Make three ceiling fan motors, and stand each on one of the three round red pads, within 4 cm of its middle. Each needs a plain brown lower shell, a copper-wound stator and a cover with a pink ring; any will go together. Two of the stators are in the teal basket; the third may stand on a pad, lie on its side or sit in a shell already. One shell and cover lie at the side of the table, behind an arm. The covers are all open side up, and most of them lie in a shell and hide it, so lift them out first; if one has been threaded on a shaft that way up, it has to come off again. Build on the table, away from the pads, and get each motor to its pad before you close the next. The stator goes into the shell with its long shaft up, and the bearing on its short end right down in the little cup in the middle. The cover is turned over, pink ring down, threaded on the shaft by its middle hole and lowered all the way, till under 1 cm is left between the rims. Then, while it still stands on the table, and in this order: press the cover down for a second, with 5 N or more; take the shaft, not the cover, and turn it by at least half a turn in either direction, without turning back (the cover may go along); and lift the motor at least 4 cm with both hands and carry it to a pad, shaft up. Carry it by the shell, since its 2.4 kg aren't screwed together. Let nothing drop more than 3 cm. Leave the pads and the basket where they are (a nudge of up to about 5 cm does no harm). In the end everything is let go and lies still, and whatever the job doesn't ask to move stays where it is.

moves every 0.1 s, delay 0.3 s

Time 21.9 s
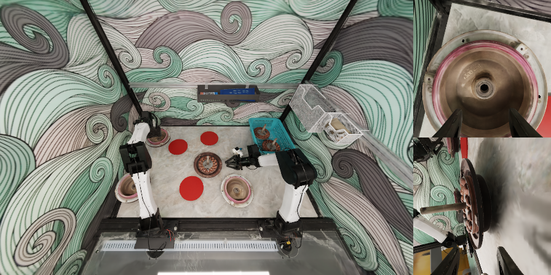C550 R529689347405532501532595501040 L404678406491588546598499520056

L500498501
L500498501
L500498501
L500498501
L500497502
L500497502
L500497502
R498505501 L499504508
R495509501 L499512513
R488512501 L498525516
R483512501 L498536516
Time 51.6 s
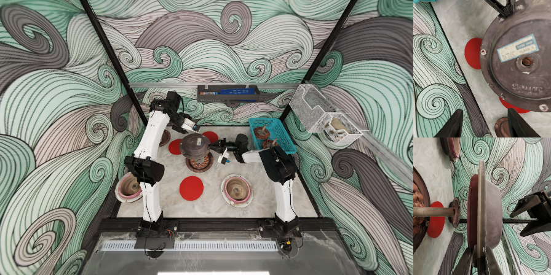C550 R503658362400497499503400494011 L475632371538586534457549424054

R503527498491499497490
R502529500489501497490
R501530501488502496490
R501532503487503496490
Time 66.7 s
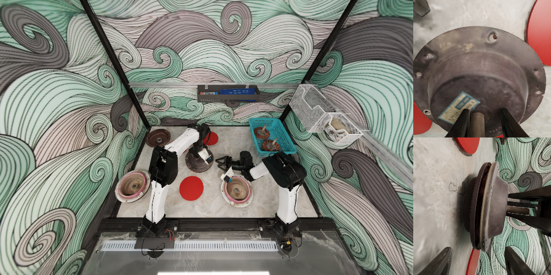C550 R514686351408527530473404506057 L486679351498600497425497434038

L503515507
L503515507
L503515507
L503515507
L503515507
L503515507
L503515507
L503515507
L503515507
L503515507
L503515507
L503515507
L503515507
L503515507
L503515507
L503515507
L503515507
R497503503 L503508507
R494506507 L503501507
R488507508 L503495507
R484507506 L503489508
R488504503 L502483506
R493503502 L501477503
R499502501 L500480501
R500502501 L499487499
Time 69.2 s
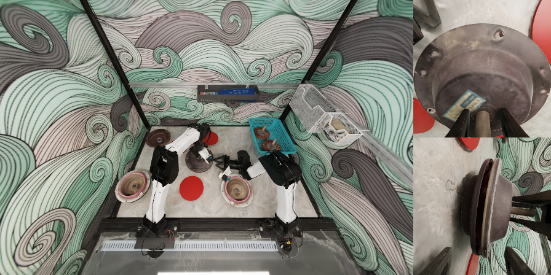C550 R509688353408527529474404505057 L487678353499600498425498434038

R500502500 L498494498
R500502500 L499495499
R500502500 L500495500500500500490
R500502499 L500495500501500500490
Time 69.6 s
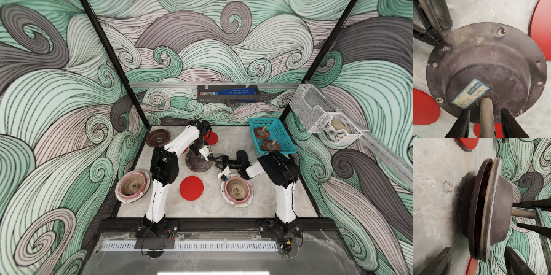C550 R509688353408527529474404505057 L487674353499600499425498434038

L500495501501500500494
L500496501
L500496501
L500498501
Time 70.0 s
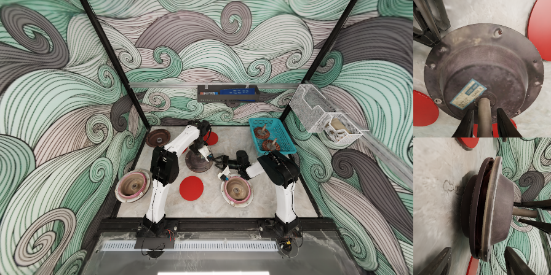C550 R509688353408527530473404506057 L487674353499600498425498434028

R495501501
R490501503
R491501503
R490499505
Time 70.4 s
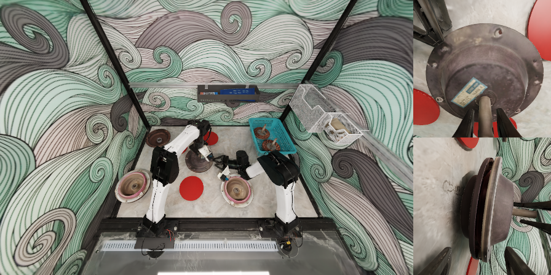C550 R509689353408527530473404506057 L487673353499600498425498434028

R492499505
R491500505
R494497504500500500477 L500499500500499500472
R497495503500500500477 L500499500500500500472
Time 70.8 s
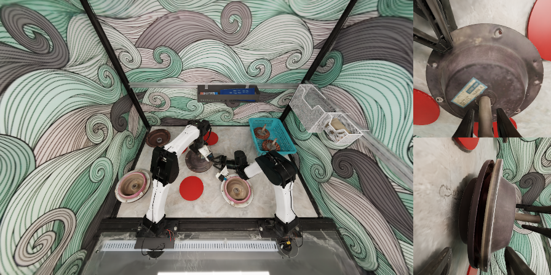C550 R506689354408527529473404505057 L487673353499600498425498434028

R500493502499501500488 L499499500500500500486
R500491502 L499499500500499500486
R500491502 L499499500500500500486
R500491501
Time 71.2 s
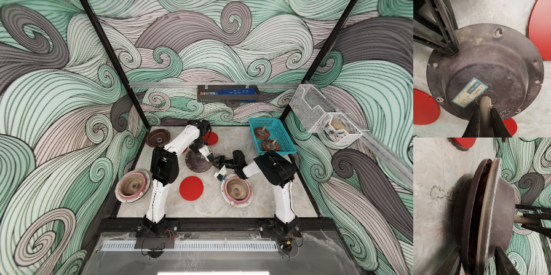C550 R504689354408526529474404505035 L487673353499600498425498434015

R500489502 L499499500500497500490
R500489502 L499499500500494500490
R499489502 L499499500500488500490
R499489502 L499499500500483500490
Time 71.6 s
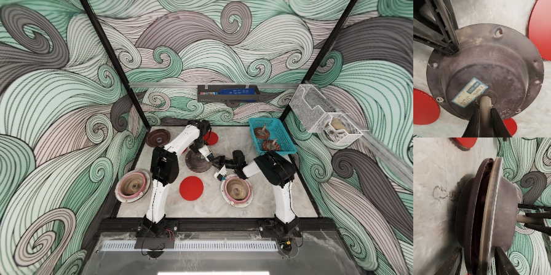C550 R504689354409528530473404507035 L487673353499600499425498434015

R499489502 L499499500500477500490
R499491502 L500499500500473500490
R499493501 L500499499500470500490
R499493501 L500499499500469499490
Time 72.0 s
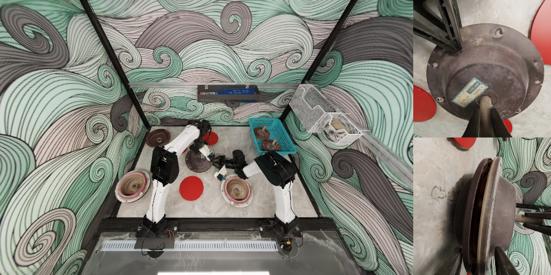C550 R505689354409528530473404507035 L488673353499600499433498426015

R499493501503499501500 L499499499500468499490
R499493501503499501500 L500499499500468499490
R499493501503499502500 L500499499500467499490
R498494501503499502500 L500500499500467499490
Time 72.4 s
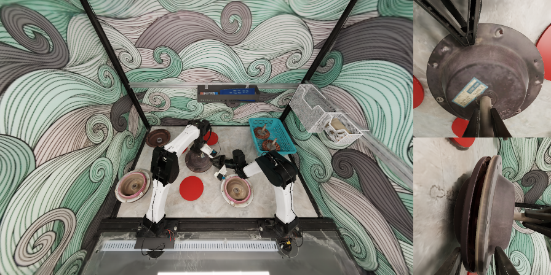C550 R505688354409529530472404508035 L488673354500600498455498411015

R498494501503498502500 L500499499500467499490
R498494500503498502500 L500499499500467499490
R498494500503498502500 L500499499500467499490
R498494500503498502500 L500500499500467499490
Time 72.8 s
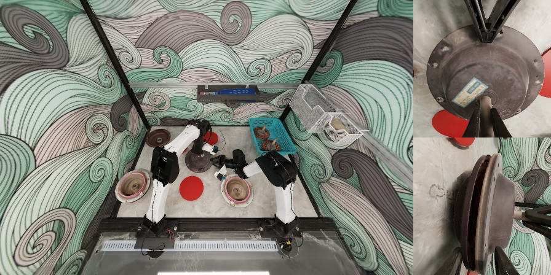C550 R505688354409529530472404508035 L489673355500600499483499401015

R499494500502499502500 L500500499500467499490
R499494500502499502500 L500499499500467499490
R499495501 L500499499500467499490
R499495501 L500500499500467499490
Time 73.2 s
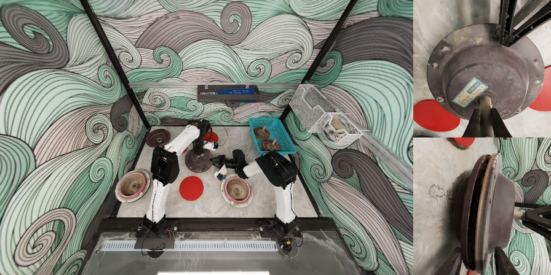C550 R505688354409529530472404508035 L490673356500600499512499401015

R499495501 L500500499500467499490
R499496501 L501500499500466499490
R499496502 L501500499500466499490
R500497502 L501500499500467498490
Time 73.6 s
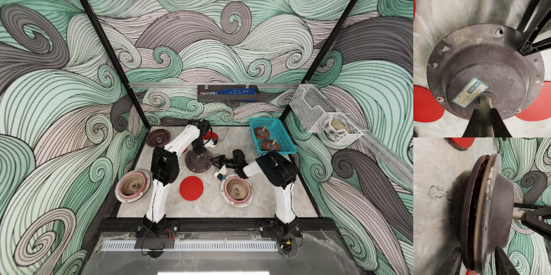C550 R505688354409528529473404507035 L490673357500600499540499408015

R500497502 L501500499500467498490
R500498501 L501501499500467498490
L501501499500467498490
L502501499500467498490
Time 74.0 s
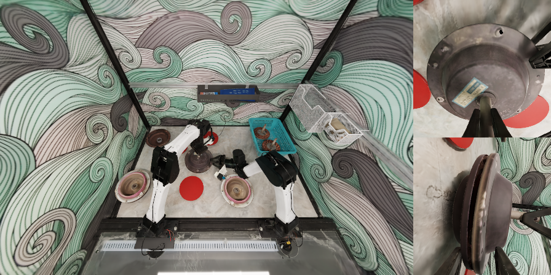C550 R504687354408527529473404506036 L489673358500600499565499424015

L502501499500466498490
L502501499500466498490
L502501499500466498490
L502501499500466498490
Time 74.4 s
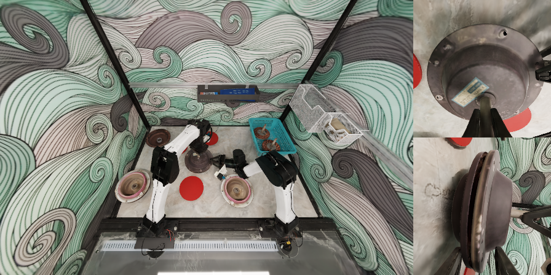C550 R505687355409527530473404506036 L489673359501600500584500446015

L502501499500466498490
L502501500500467498490
L503501500500467498490
L503501500500467498490
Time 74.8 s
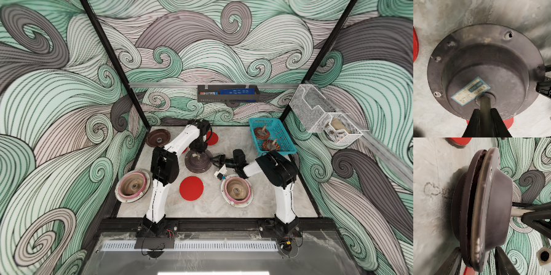C550 R505687355409527530474404507036 L488673360500600500595500469015

L503501500501466498490
L503501500501466498490
L503502500501466498490
L504501500501467498490
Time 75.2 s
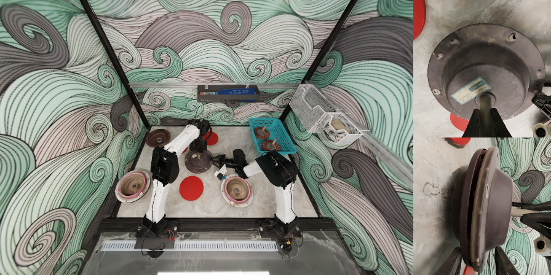C550 R505687355409527530474404506036 L486673360500600501600500502015

L504501501501467497490
L504501501501467497490
L504501501501466497490
L504501501501466497490
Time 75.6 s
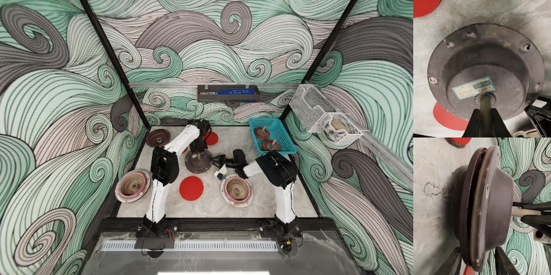C550 R505687355409527530474404507036 L485673361499600501596500527015

L504501501501466497490
L504501502501466497490
L505501502501466497490
L505501502501466497490
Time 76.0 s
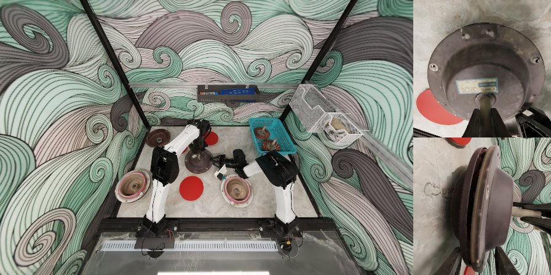C550 R505687355409527530474404507036 L484673360499600501582500557015

L505501502501466497490
L505501503502466497490
L505501503502466497490
L505501503502466497490
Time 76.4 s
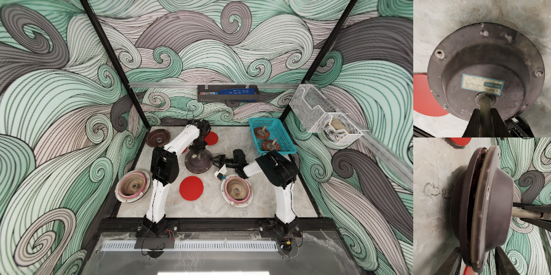C550 R505687355409527530474404506036 L483673360498600501562500578015

L505501503502468497490
L505501504502471497490
L506502504502476497490
L506501504502480497490
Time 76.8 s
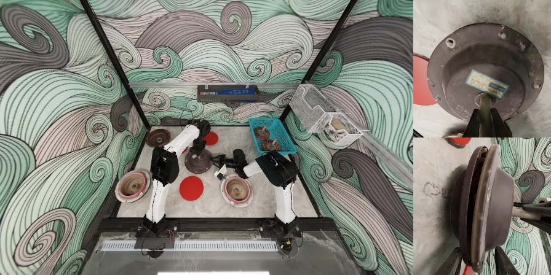C550 R505687355409527530474404506036 L482673359498600501537500593015

L506502504502486497490
L506502504502490497490
L506502504502494497490
L506501504502495497490
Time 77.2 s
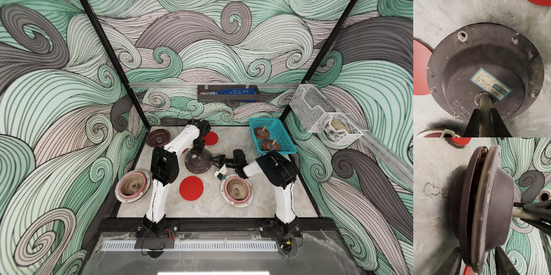C550 R505687355409527530474404506036 L481672358497600500520500598015

L506502504502496497490
L506502504502496497490
L506502504502497497490
L505502503502498498490
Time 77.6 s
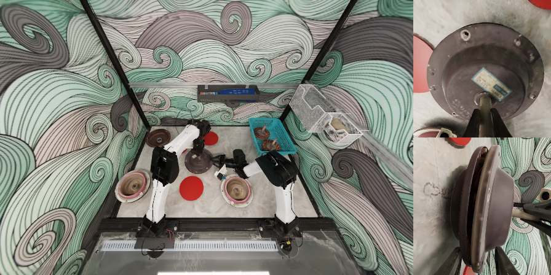C550 R505687355409527530474404506036 L481672358497600500518500598015

L505501503
L504502503
L504501503
L504501503
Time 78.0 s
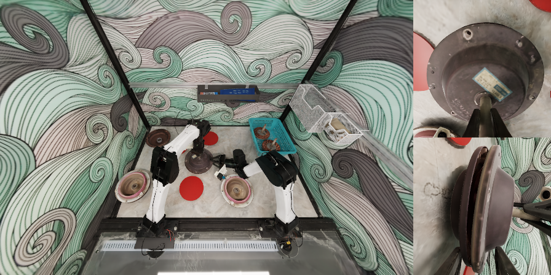C550 R505687355409527530474404506036 L481673358497600500514500599015

L504501503
L504501503
L504501503
L504501503
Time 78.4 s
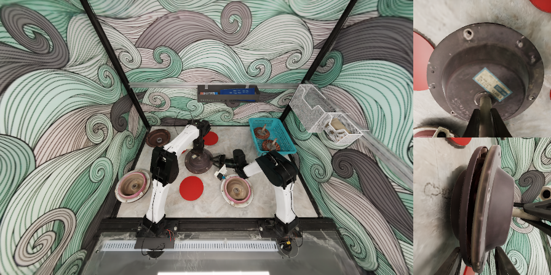C550 R505687355409527530474404506036 L481673358497600501514500599015

L504501503
R500503500500500500505 L504501503501501498530
R500505500500500500505 L504501503501501498530
R500508500 L502492502501502499523
R502515502 L491482494497502504500
R504519504497503497500 L478480494497503504514
R506522505495504496500 L468482494497505503514
R507524505494504495500 L454494489496509500507
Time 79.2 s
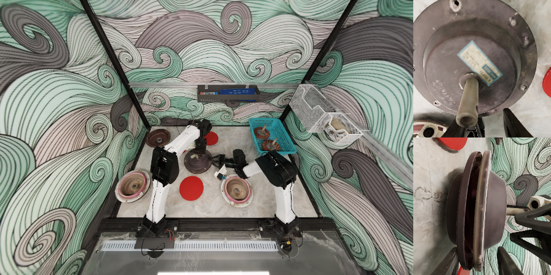C550 R503684353407522528477403501041 L486672361506600506513494599043

R507525505494504495500 L443494489498513496500
R507526505494504495500 L441492490502516492500
R508526505494504494500 L448491493506520489500
R507525505494504495500 L457497491509523488500
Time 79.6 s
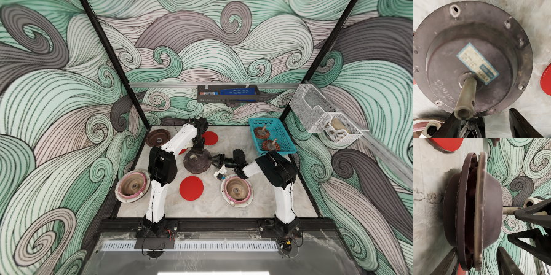C550 R502683353406521528478402500041 L479672360510600502517496599057

R507520505495504495500 L463502489510524487500
R506513506496504496500 L468505488511524487500
R504506505498503498500 L471504490513523487500
R504505505498503498500 L476503490514523487500
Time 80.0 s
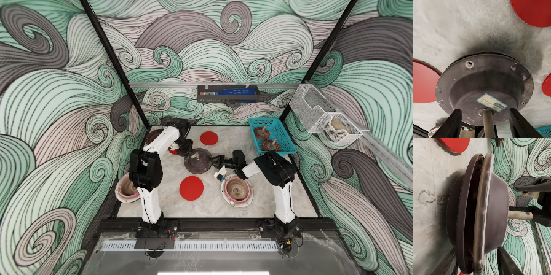C550 R503687353407524527476403503041 L465673359522597505527489596057

R504505504498503498500 L479503488515522487500
R504505504499503498500 L482503488517521487500
R504505502499502498500 L484503487518521487500
R503505500 L487501489519520488500
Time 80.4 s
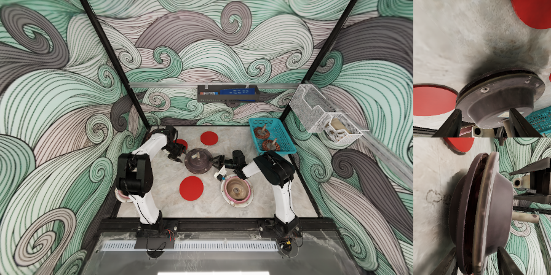C550 R503688354407525528475403504041 L457679355541591510541473587057

R502505498 L489499490520519488500
R501505497 L491498490521517488500
R501505497 L492497490521516488500
R501504497 L493496491522515488500
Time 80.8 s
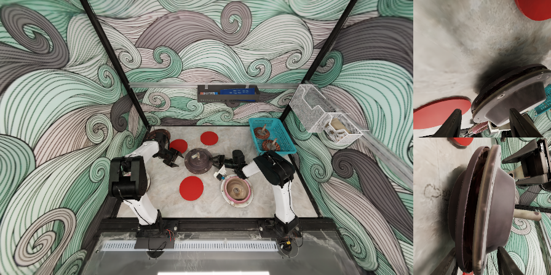C550 R503688355408525530474403503041 L453684352556582515548454575057

R501503497 L494495493523514487500
R501503498 L496494494524513487500
R501502498 L497493495524512487500
R500501498 L498492496524511487500
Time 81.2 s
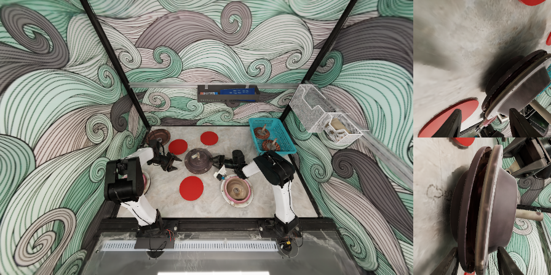C550 R504689355408526530474404504041 L451686348568570521547435560057

R500501498 L498493496524510487500
R500501498 L498495497523508487500
R501501498 L498497497522507486500
R500501498 L499497499521506486500
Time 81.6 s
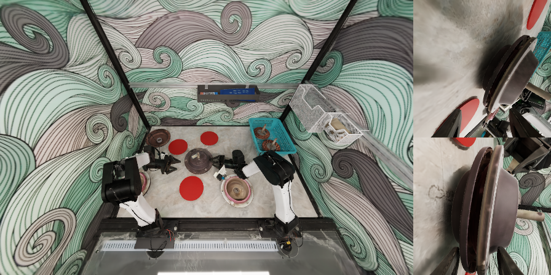C550 R504689354408527529474404505041 L451684348579554529542418539057

R500501498 L499496501520505486500
L503495503518504487500
L505496504515503489500
L507497504510502492500
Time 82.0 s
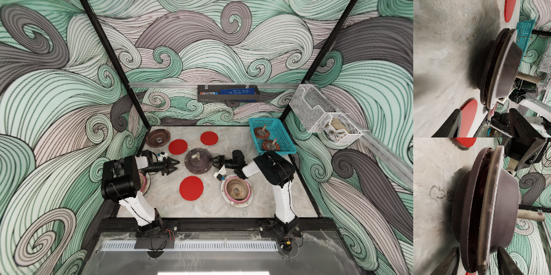C550 R504689354408527529473404505041 L451684347586539533533408523057

L507498504506501495500
L507500504502501497500
L508501503
L507502503
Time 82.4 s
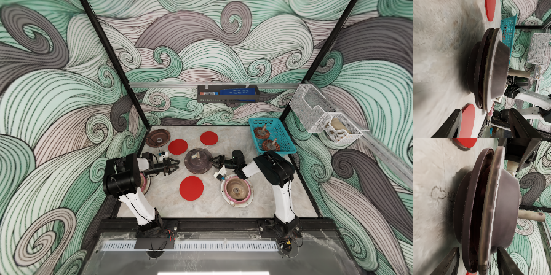C550 R504689354408527529473404505041 L453683349590525536524403508057

L507503502
L504503501
L500502501
L498502501
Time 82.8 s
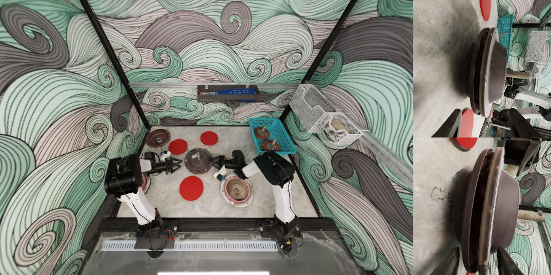C550 R504689354408527529473404505041 L456683350591524535523403506057

L498502500
L498502499
L498503498
L498503498
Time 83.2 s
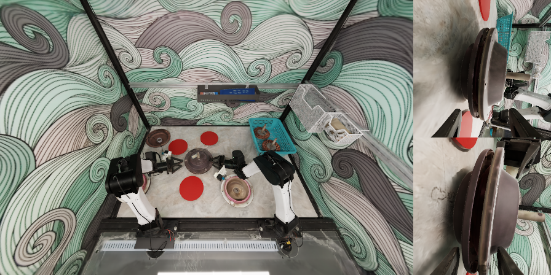C550 R504689354408527529473404505041 L457683350590523536522403506057

L498503498
L499502499
hold
hold
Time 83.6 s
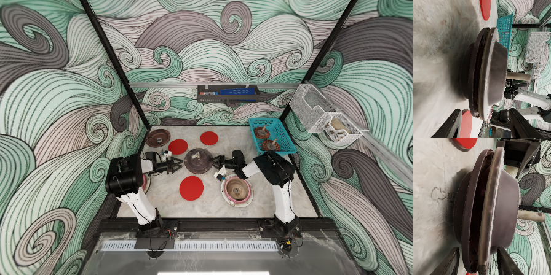C550 R504689354408527529473404505041 L457684350591523535522403508057

L499499502
L499499502
L499499502
L499499502
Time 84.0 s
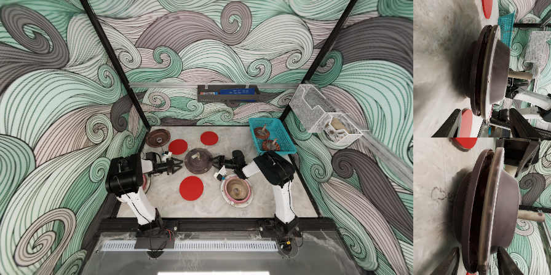C550 R504689354408527529473404505041 L457684349591523535522403508057

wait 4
R500500498 L499505499
R500500496 L499510498
R499500494 L503511499
R499500495 L507510500
R499498498 L507506499
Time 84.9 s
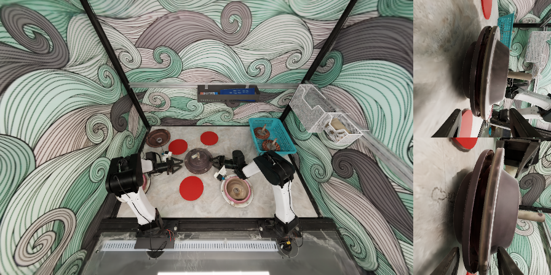C550 R504690353408527529473404505041 L457685350591523535522403508057

R498496499 L505504499
R497496500 L504504498
R498497500 L503504497
R498497500 L503504496
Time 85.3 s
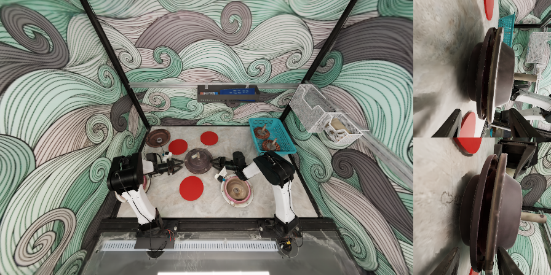C550 R505690352408527529473404506041 L457686350591523536522403507057

R497497500 L504505496
R498497501 L503504497
R498497501 L502503498
R500497502 L505502501
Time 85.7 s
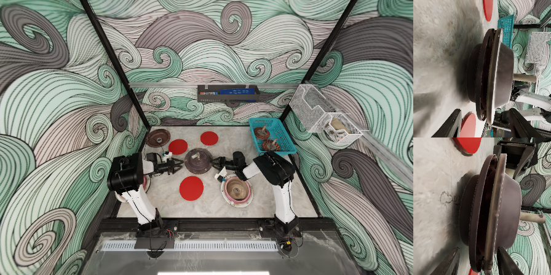C550 R504690352408527529473404505041 L457686350591523536522403507057

R500497502 L510502504
R500497502 L514501506
R500497501 L514500509
R500497501 L507499508502498501483
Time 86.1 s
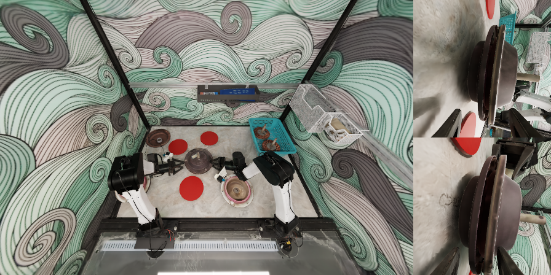C550 R504690352408527529473404506041 L459687350591523535522403508057

R500497501 L502498507502498501483
L498498506502498501491
L498498505
L498498503
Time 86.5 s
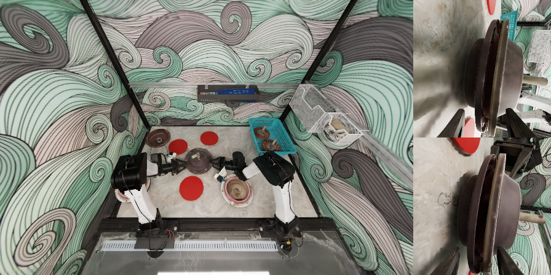C550 R504690352408527529473404505041 L463688350591524535522403509041

L499498503
L499499502
L499499502
R500500500500500500460 L499499501501500500460
